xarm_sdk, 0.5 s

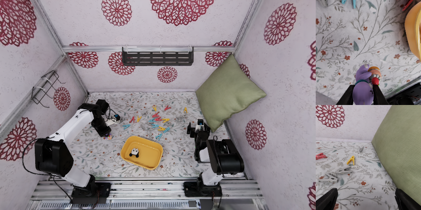R 360 -326 96, 97 -13 -21, -12 -99 8, 87. L 279 257 132, 1 1 -100, -74 -67 -2, 27. Camera -127 -61 883, 64 0 -77, -1 -100 0
right.set_servo_cartesian([360.1, -326.3, 95.8, 158.5, -77.0, 14.3])
right.set_gripper_position(850)
left.set_servo_cartesian([278.9, 257.1, 131.8, -179.1, -0.3, -47.8])
left.set_gripper_position(262)

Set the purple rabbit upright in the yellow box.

right.set_servo_cartesian([360.1, -326.4, 95.9, 158.6, -77.1, 14.2])
left.set_servo_cartesian([238.3, 179.0, 128.0, -180.0, 0.5, -36.3])
left.set_gripper_position(219)
